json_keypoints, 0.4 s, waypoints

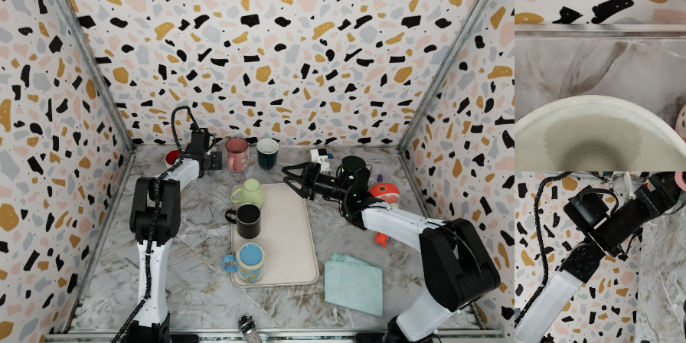R 395 -34 249, 42 90 -11, 7 -15 -99, 47. L 614 237 71, 71 0 -70, 0 -100 1, 80. Camera -120 64 882, 64 -2 -77, -1 -100 1
{"right": {"points": [344.3, -141.7, 261.7, 392.4, -28.5, 282.0, 397.4, -38.7, 215.6]}, "left": {"points": [528.9, 237.2, 155.7, 614.5, 186.9, 71.8, 614.4, 286.6, 71.2]}}

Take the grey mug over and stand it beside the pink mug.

{"right": {"points": [344.4, -141.7, 261.9, 392.4, -28.4, 282.4, 397.5, -38.8, 215.6]}, "left": {"points": [527.8, 236.9, 153.6, 612.8, 180.4, 68.4, 612.6, 294.8, 69.1]}}
